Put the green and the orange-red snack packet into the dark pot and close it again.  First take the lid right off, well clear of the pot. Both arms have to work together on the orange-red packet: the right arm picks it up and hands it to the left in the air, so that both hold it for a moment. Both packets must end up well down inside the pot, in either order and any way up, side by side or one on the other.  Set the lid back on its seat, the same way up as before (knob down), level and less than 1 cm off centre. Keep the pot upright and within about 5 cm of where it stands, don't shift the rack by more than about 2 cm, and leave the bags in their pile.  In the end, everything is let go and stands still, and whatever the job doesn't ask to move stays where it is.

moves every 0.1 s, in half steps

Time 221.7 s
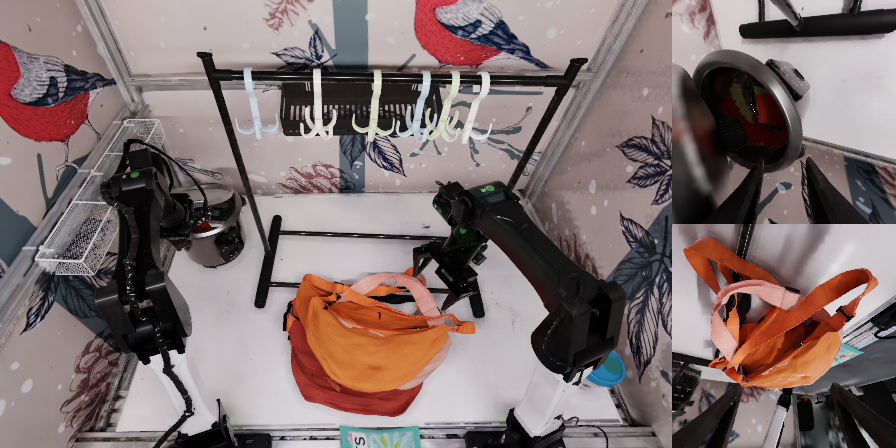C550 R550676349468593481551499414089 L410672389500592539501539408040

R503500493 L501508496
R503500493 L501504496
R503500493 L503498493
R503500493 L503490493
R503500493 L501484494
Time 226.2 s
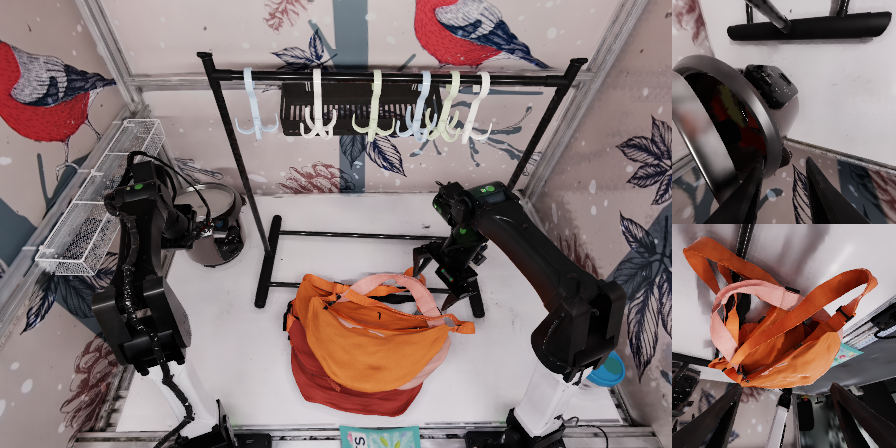C550 R550676349468593480551499414089 L411677385501593538502538407040

R503500493 L494500509505502503500
R503500493 L494500509
R503500493 L496498509
R503500493 L498498509
R503500493 L499500504
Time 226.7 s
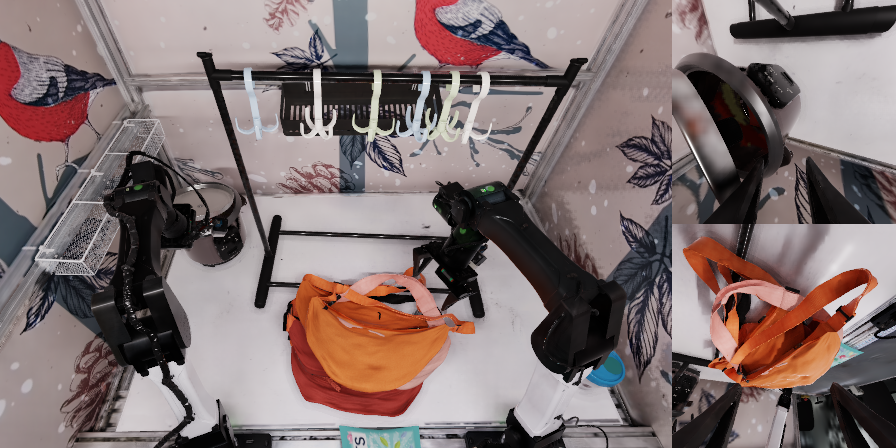C550 R550676349468593480551499414089 L410677386500592539501539408040

R503498493
R502500491
R503500493
R503500493
R503500493
R503500493
R503498493
R503500493
R503500493
R503500493
R503500493
R503500493
R502500491
R503500493
R503500493
R503500493
R502500491 L500502498
R502500491 L501502496
R503500493 L501502494
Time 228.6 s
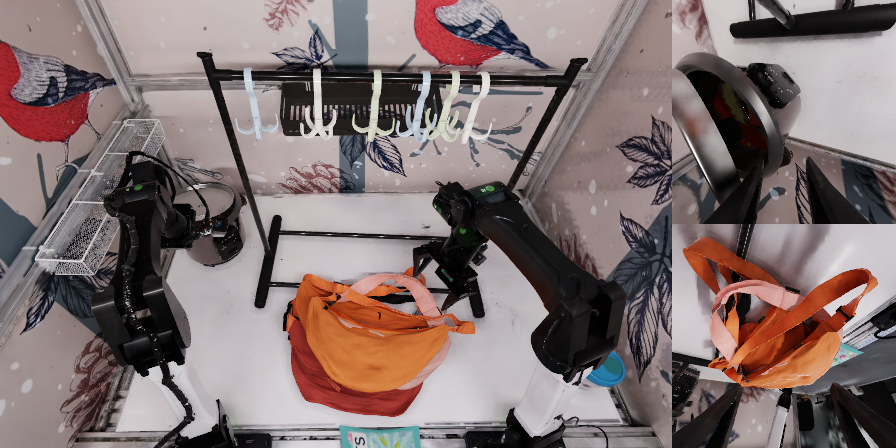C550 R550676349468593480551499414089 L410677386500592539501539408040

R503500493 L500500492
R503500493 L500496492
R503500493 L500492492
R503500493 L500488492
R503500493 L500486490
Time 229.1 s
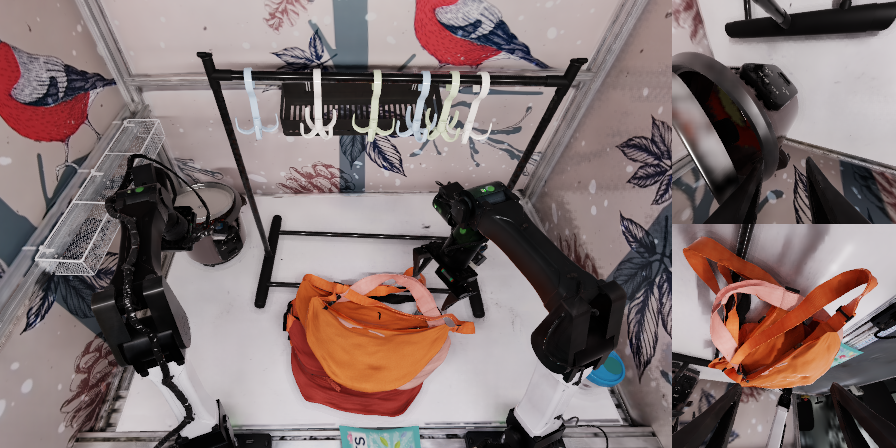C550 R550676349468593480551499414089 L410678385500592539501539408040

R503500493 L500486488
R503500493 L499486486
R503500493 L501488484
R503500493 L501490484
R503500493 L501490484
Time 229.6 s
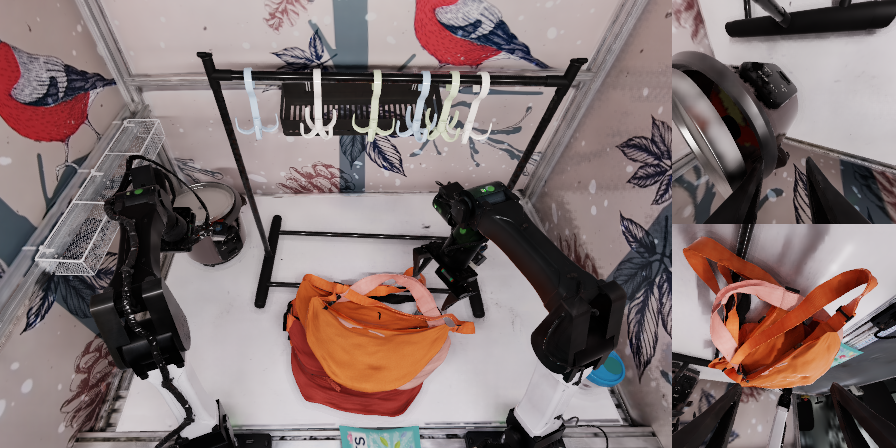C550 R550676349468593480551499414089 L410678385500592539500539408040

R503500493 L501490484
R503498493 L501490484
R503498493 L501490485
R503498493 L502488489
R501500494 L502488491
